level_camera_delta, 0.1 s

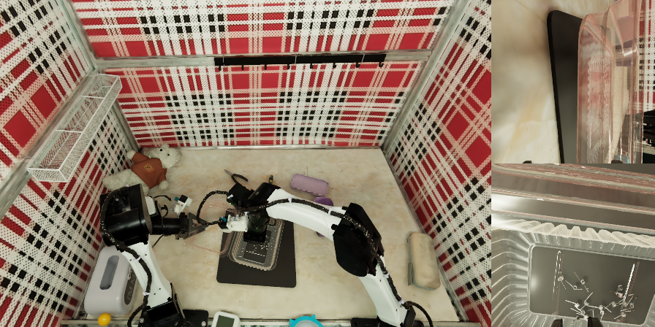R 3 819 390, -11 99 -1, 15 2 99, 17. L -176 850 452, 91 39 17, 41 -91 -11, 48. Camera 899, -2 75 66, 100 3 0

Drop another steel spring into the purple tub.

R494507496502499500501 L500500500500500500501
